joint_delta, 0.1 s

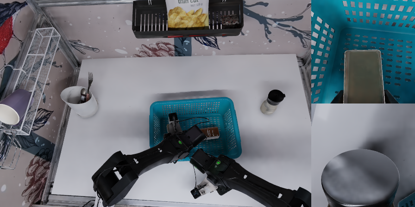R joints 52 89 55 -60 10 -70, 166 -142 54, 7 -16 -98, 85 52 -2, 43. L joints -49 115 78 -36 -33 -57, 342 41 47, 56 18 -81, 24 -97 -6, 43. Camera -1 -2 1057, 44 12 -89, 6 -99 -10

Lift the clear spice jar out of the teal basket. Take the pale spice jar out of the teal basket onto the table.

R502488509490502502457 L501477513506500502457
